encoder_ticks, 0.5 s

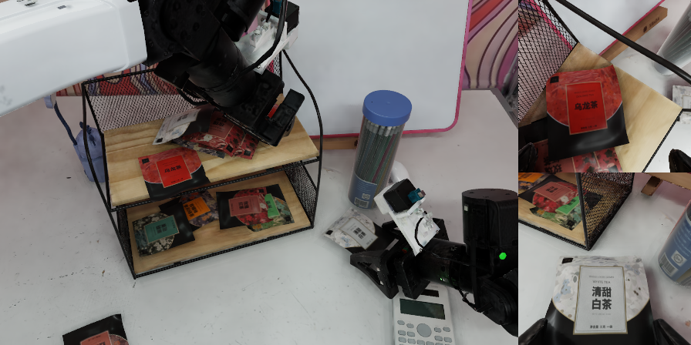R joints 8 92 15 40 -31 -20, 303 -173 38, 62 60 -51, 69 -72 0, 73. L joints -41 107 104 -50 -6 4, 386 1 230, 51 -29 -81, -62 -77 -12, 94. Camera -65 -5 572, 70 1 -71, -1 -100 -2
2144,3093,2220,2501,1700,1816,73,1586,3271,3230,1474,1975,2089,94

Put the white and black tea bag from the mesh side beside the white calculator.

2150,3154,2191,2627,1716,1831,67,1594,3324,3262,1533,1939,2072,94
